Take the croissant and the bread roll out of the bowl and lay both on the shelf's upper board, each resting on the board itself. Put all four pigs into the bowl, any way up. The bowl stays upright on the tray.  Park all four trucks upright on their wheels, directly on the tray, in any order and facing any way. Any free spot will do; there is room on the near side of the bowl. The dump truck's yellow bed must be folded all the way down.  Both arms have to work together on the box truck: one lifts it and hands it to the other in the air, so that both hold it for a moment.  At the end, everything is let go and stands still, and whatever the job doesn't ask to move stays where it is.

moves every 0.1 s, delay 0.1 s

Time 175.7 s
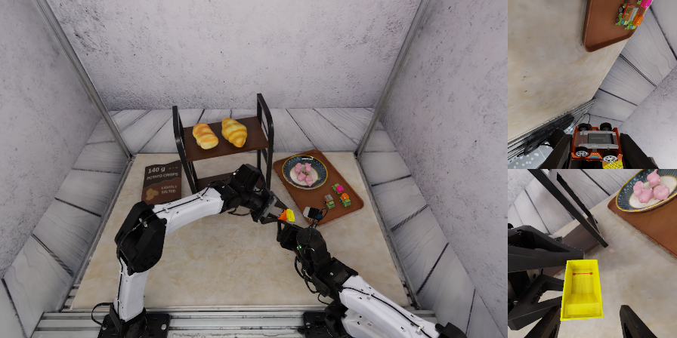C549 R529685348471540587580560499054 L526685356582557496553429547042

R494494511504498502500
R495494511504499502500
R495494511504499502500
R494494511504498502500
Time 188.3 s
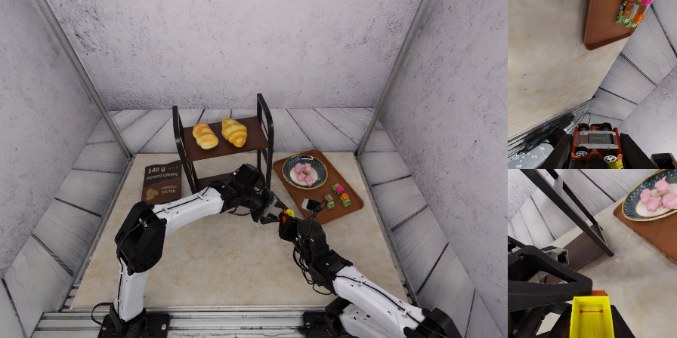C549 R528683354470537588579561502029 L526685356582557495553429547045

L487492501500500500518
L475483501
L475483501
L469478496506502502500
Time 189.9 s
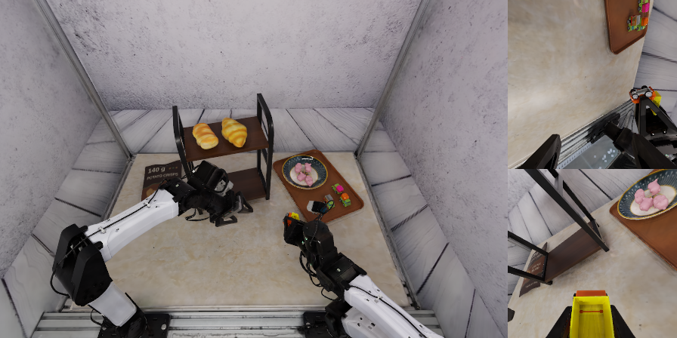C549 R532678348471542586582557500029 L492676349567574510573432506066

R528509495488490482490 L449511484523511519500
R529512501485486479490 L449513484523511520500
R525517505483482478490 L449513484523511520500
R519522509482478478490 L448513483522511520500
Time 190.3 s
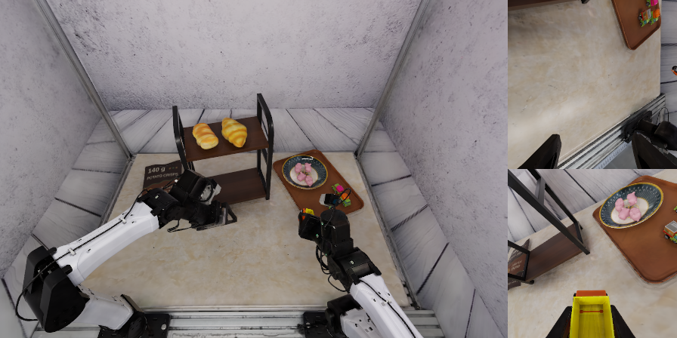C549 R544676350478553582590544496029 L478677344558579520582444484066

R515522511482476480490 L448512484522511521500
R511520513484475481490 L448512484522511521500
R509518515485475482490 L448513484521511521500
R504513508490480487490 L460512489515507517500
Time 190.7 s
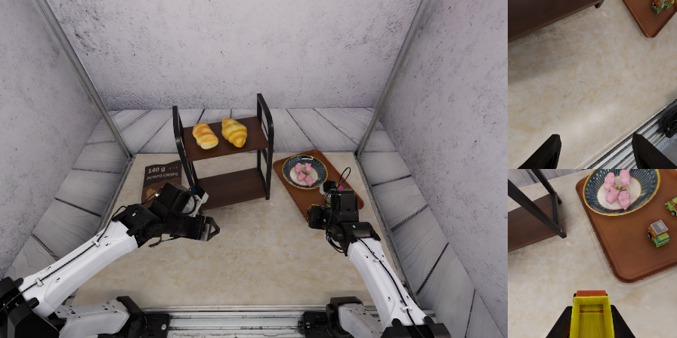C549 R551683357479573565597525503029 L465678338549581532586463464066

R504513508491482489490 L460512489514507517500
R506516509489482488490 L458513488514507518500
R506514510490485490490 L461514487512506517500
R508517513488484489490 L460511486512506517500
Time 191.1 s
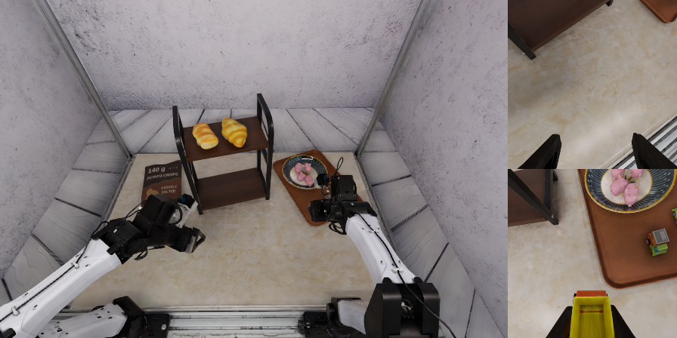C549 R554686363479582554598514516029 L454680334541581541586480453066

R509519512487483488490 L460511487512506517500
R512523518484482486490 L467513490508504514500
R513527518482481485490 L478512493505502511500
R514529516481481485490 L489511497501501508500
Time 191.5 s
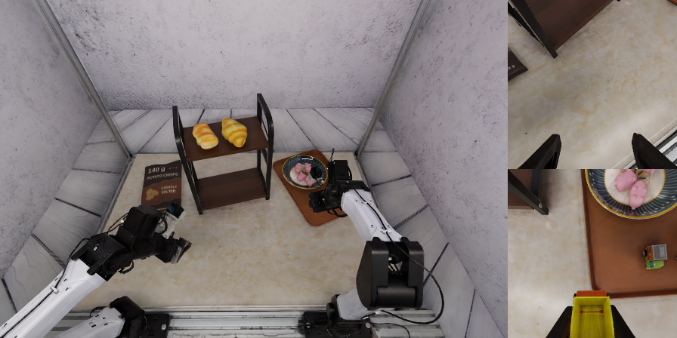C549 R556690371482590541595506529029 L445680331536580549585495447066

R515530514480480486490 L492511498500500506500
R515533513478480486490 L493511498499499505500
R515535512477481487490 L493510498499499504500
R513538507477483488490 L495508498499499503500
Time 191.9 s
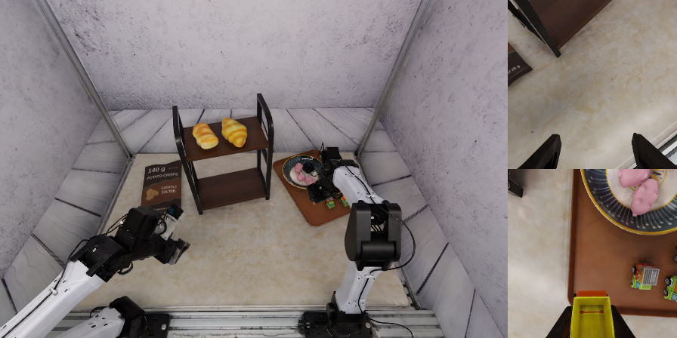C549 R559698383490597524589498545029 L443681331533580549584498446066

R511536499478485490490 L497504499
R507530492481488492490
R504526486485491495490
R502523484488493497490
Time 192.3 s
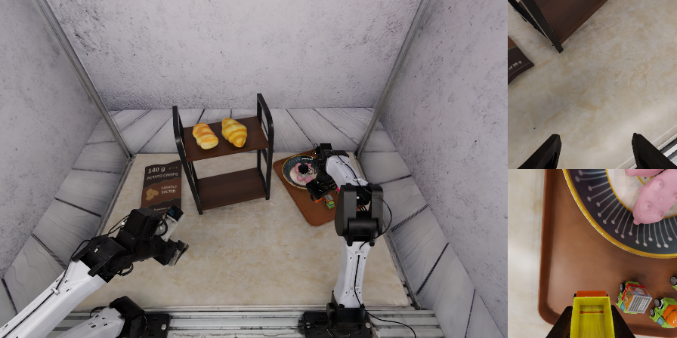C549 R563708389499600509583496556029 L442683331531582549585500447066

R500522484490494499490
R498519485491495500490
R498520486491496500490
R497520486492497500490
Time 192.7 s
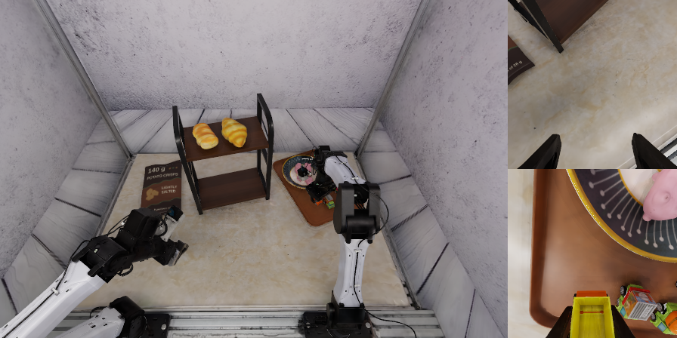C549 R564710388500600506581496558029 L442682331531581549585500447066

R497521487493498501490
R497522487493498501490
R497524486493498501490
R497523485492498501490
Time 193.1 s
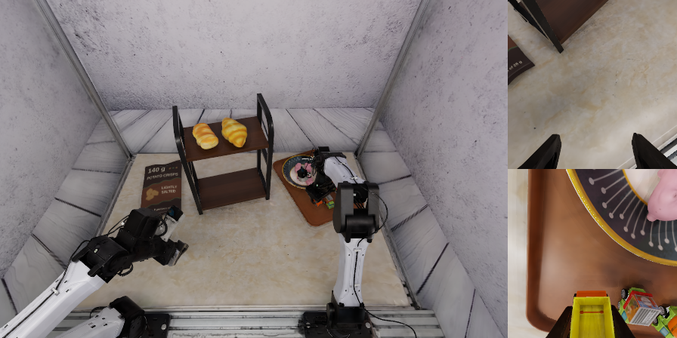C549 R564712389501600506581496558029 L442682331531581549585500447066

R497521484492498501490
R497518485492498501490
R497516484493498501490
R497515484493498501490
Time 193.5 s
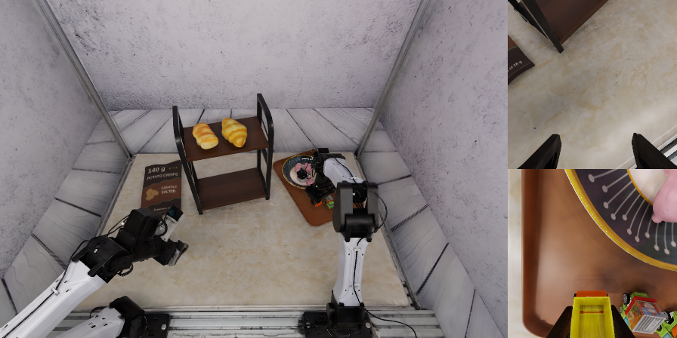C549 R564714389501600505581496558029 L442682331531581549585500447066

R497515484492498501490
R497512486493498501490
R497508490495498501490
R497504492496499501490
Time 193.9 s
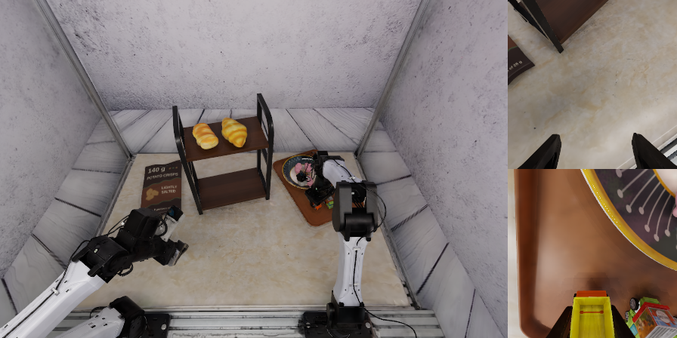C549 R564717387501600502581498559029 L442682331531581549585500447066

R498501495
R498500497
hold
hold
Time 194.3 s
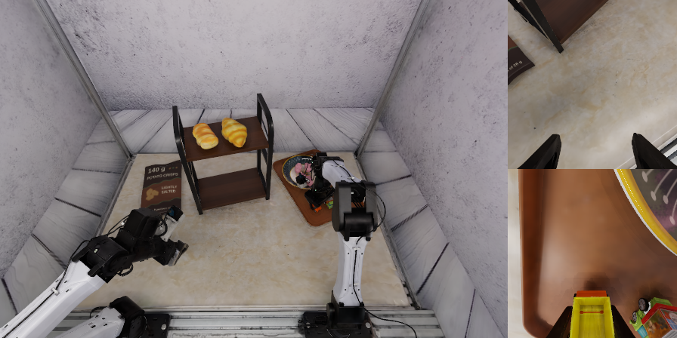C549 R564718385500600499580500560029 L442682331531581549585500447066

hold
R499499502501500500517
R499498502501500500517
R496493506501500500513
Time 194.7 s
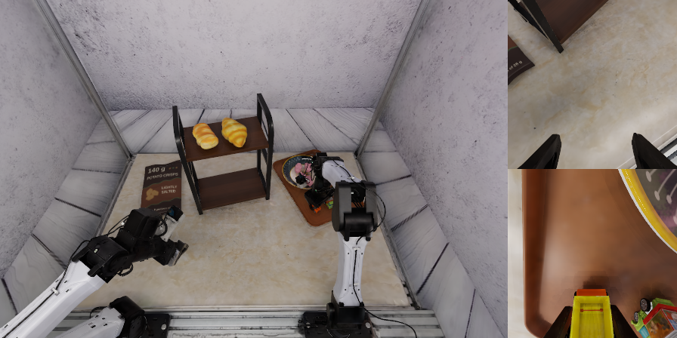C549 R563718385500600499580501560038 L442682331531581549585500447066

R494488510
R490480516
R487474520
R486472520
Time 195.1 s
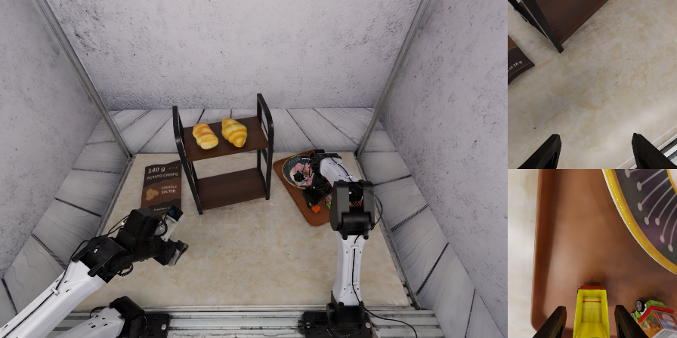C549 R561715388500600499579500561044 L442682331531581549585500447066

R487473517
R492483508498503500500
R497491499497503500500
R501497494497503500500
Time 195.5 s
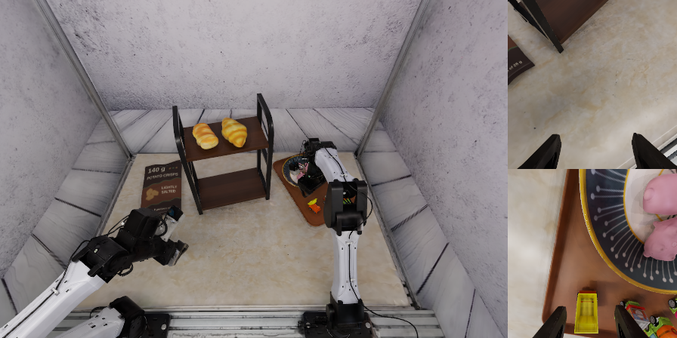C549 R557708394500600501578499562044 L442682331531581549585500447066

R502498497499503500500
R502498501
R502498502
R501498502
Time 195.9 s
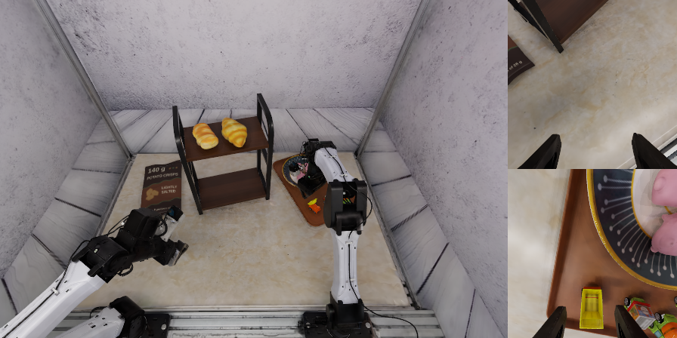C549 R556708393500600499579501562044 L442682331531581549585500447066

R501498502
R500498502
R500498502
R500498502
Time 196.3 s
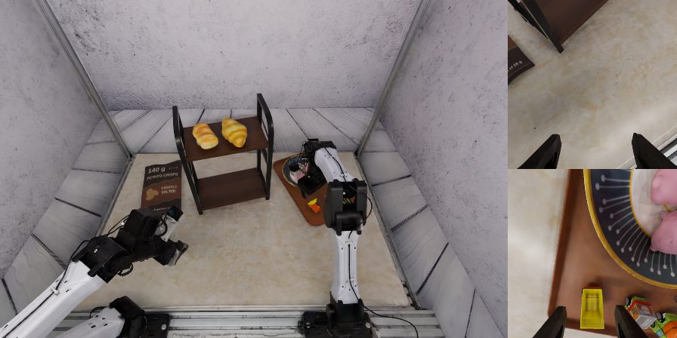C549 R557708393500600499580501560044 L442682331531581549585500447066

R500498502
R500498501
R500498501
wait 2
R501499501500499500463
R501499502500499500463
R502500500500499500481
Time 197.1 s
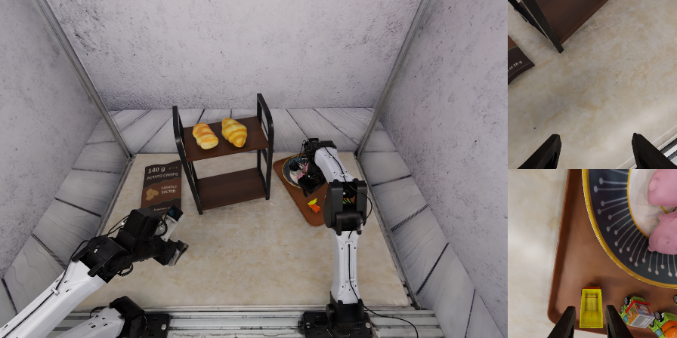C549 R556707394500600500580500560016 L442682331531581549585500447066

R502502497
R505504491
R508504487
R512503483
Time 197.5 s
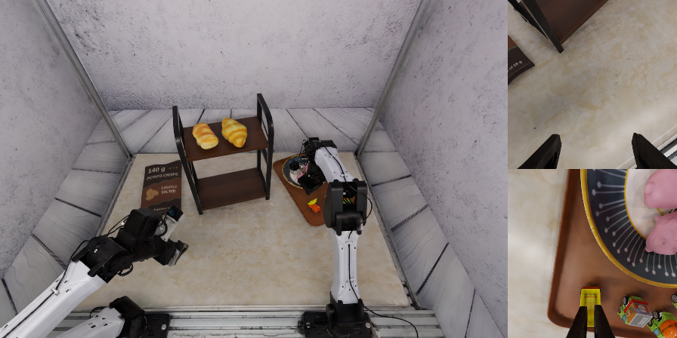C549 R557708393500600499580501560005 L442682331531581549585500447066

R516495484
R517491486504499500500
R517493487505499500500
R515500487505499500500
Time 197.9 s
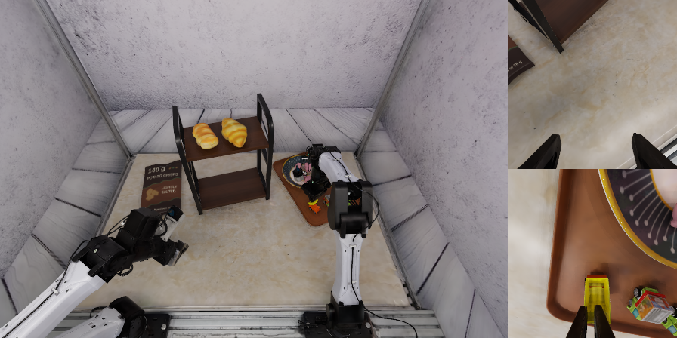C549 R561709386500600496580503559005 L442682331531581549585500447066

R514507487504498499500
R511511492504498499500
R509511498504498499500
R507507501505499499500
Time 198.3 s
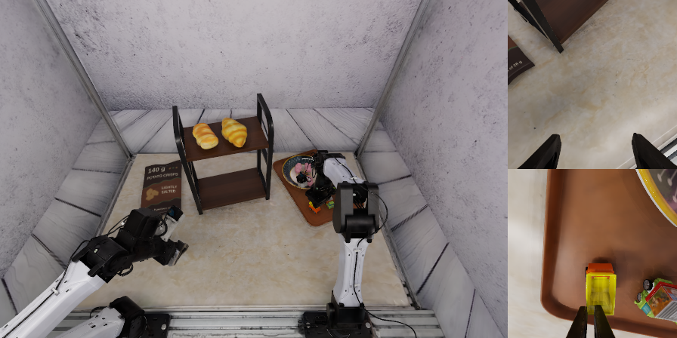C549 R563713382500600495580503560005 L442682331531581549585500447066

R506502502504499499500
R506502501503499499500
R506502501
R506502500
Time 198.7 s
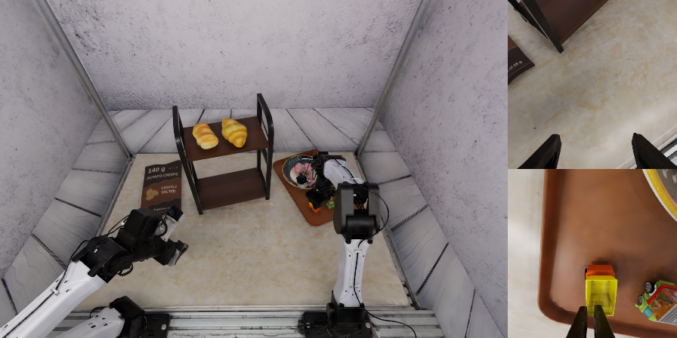C549 R563714381500600497580502560005 L442682331531581549585500447066

R506498500
R506493500
R505488501
R504483502
R504483502
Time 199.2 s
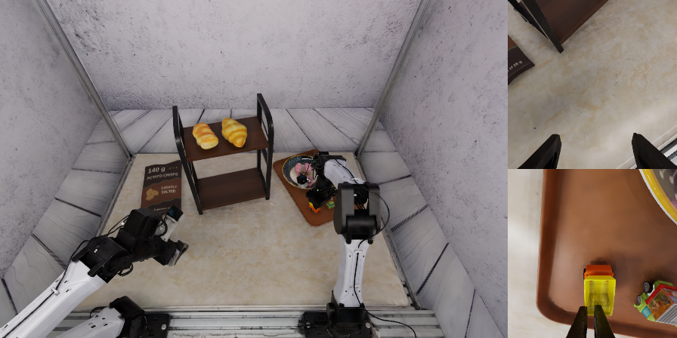C549 R564714382500600497580502560005 L442682331531581549585500447066

R504485501
R504488499
R504489498
R504489499
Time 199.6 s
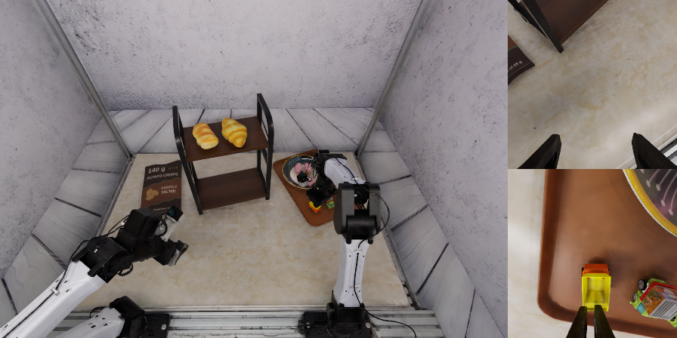C549 R564712382500600498580501560005 L442682331531581549585500447066

R503490500
R502492500
R501496500
hold
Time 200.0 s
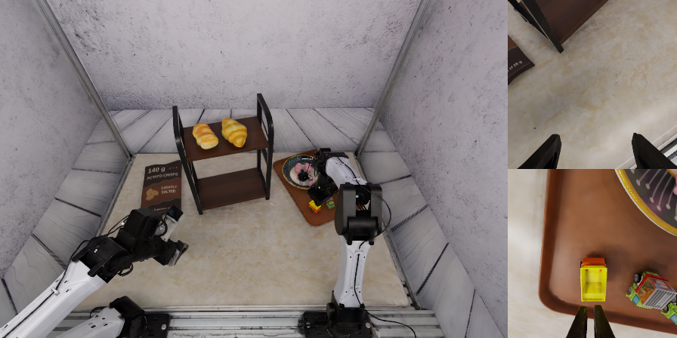C549 R564710382500600499580500560005 L442682331531581549585500447066

hold
hold
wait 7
R500493499502502501540
R499485499504505502540
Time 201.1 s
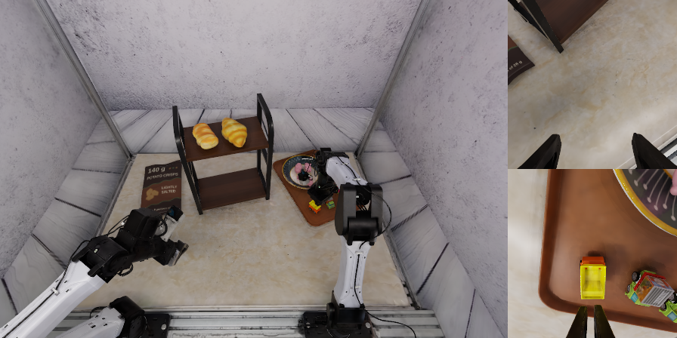C549 R565709382500600499580500561014 L442682331531581549585500447066

R499476495508511503537
R498471492511516504516
R497472488514520506509
R497475489516522507500
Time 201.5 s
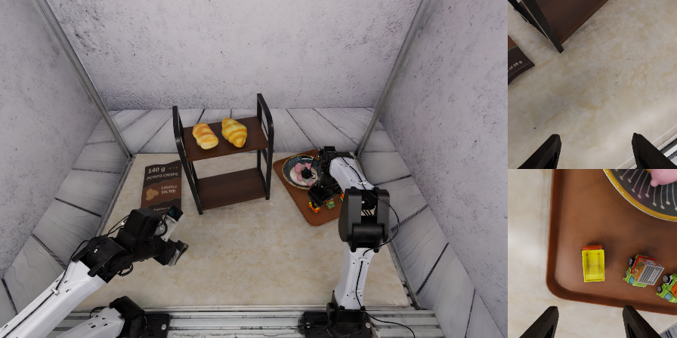C549 R565701379500600508585496552059 L442682331531581549585500447066

R497480488516523508500
R497482490517523508500
R496485490518524508500
R496486490518524508500
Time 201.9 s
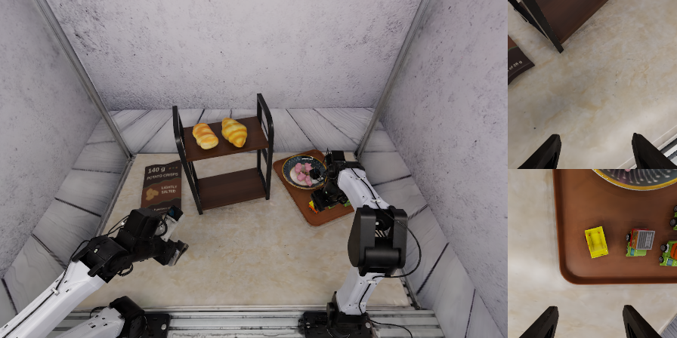C549 R565696371498598519593495535060 L442682331531581549585500447066

R497490498514518506500
R497490501513516506500
R497493502513515506500
R497495496511514505500
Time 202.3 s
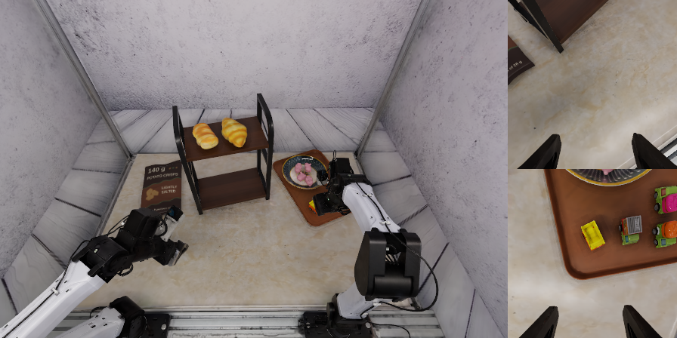C549 R565693366499595532599496516060 L442682331531581549585500447066

R498493498510512504500
R498492502510510504500
R498495503509508503500
R497496501508508503500
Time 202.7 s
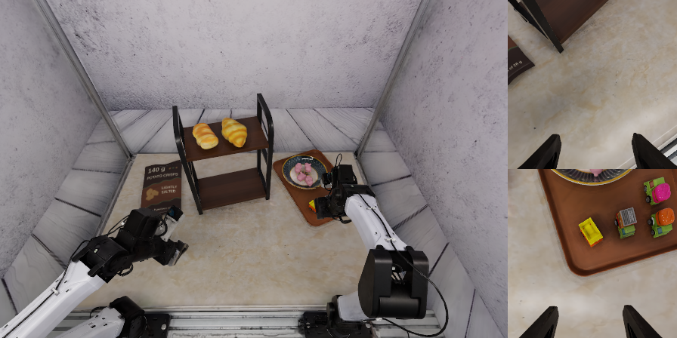C549 R565691363499592538600498507060 L442682331531581549585500447066

R497495501508507502500
R498494501508508502500
R499496502507506502500
R498497505505504501500
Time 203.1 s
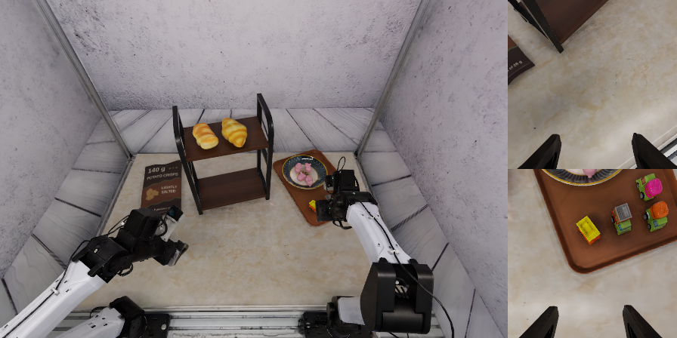C549 R565690360500590543600500501060 L442682331531581549585500447066

R498498507504503501500
R498499508504502501500
R498499508504501500500
R498499508503501500500
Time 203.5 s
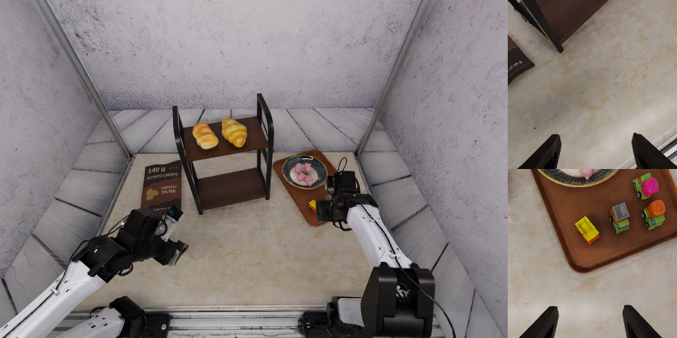C549 R566690360500590544600500498060 L442682331531581549585500447066

R498499506
R498499505
R499500503
hold
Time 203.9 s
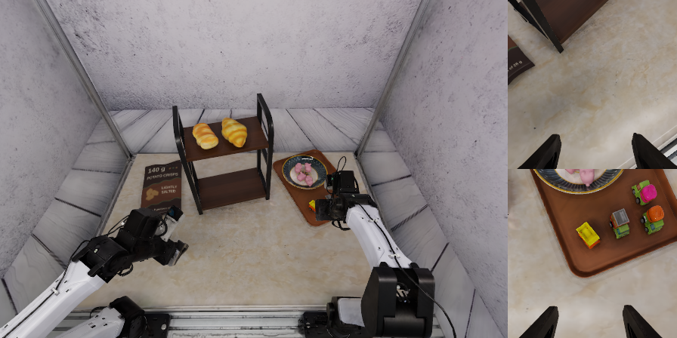C549 R565689361501589546600500498060 L442682331531581549585500447066

hold
hold
hold
hold
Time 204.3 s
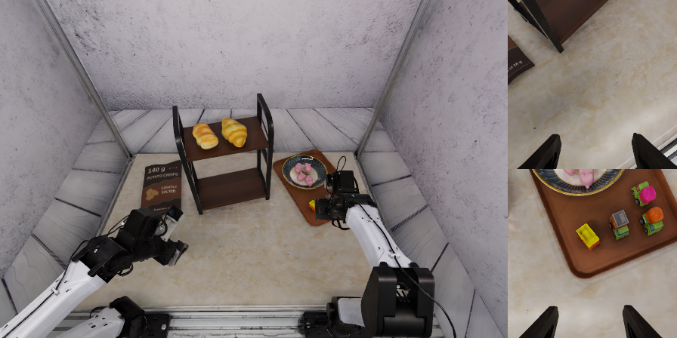C549 R565689362501589547600500498060 L442682331531581549585500447066

hold
hold
hold
hold
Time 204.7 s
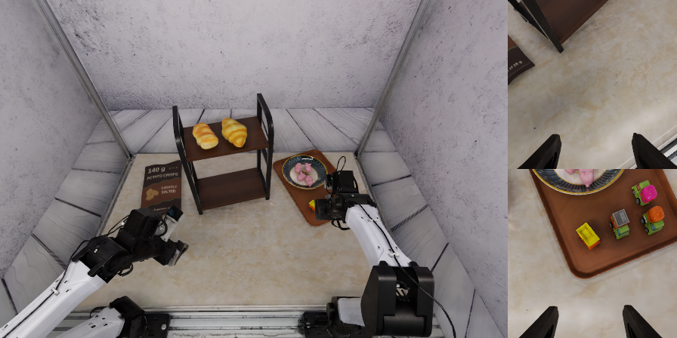C549 R565690362501589546600500498060 L442682331531581549585500447066

hold
hold
hold
hold
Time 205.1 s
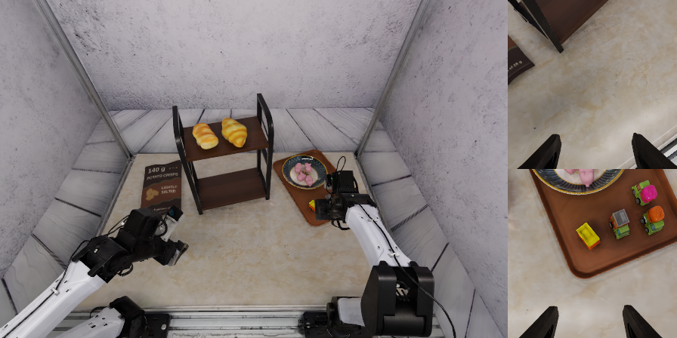C549 R565690362501589546600500498060 L442682331531581549585500447066

hold
hold
hold
hold
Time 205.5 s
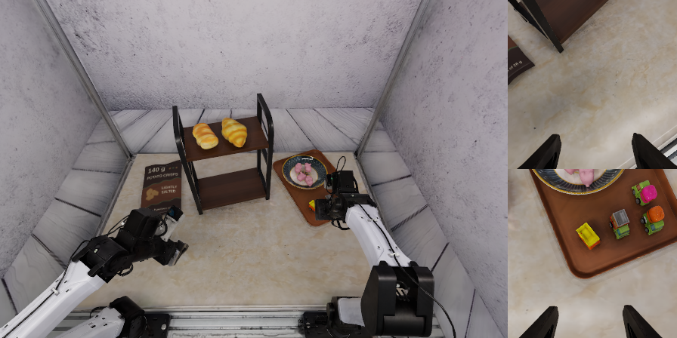C549 R565690362501589546600500498060 L442682331531581549585500447066

done
